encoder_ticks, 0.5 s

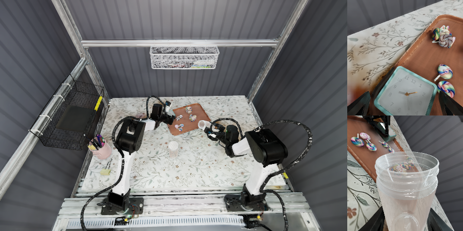R joints 8 109 31 60 -23 -56, 423 -179 79, 82 51 -27, 52 -45 73, 55. L joints -18 135 86 15 14 8, 567 76 32, 69 -48 -54, -57 -82 0, 91. Camera -123 55 876, 63 -1 -78, -2 -100 0
2138,3283,2401,2729,1785,1406,55,1843,3581,3025,2220,2208,2145,91

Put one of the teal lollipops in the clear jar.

2138,3323,2394,2814,1751,1430,40,1796,3464,3094,1907,2155,2123,70
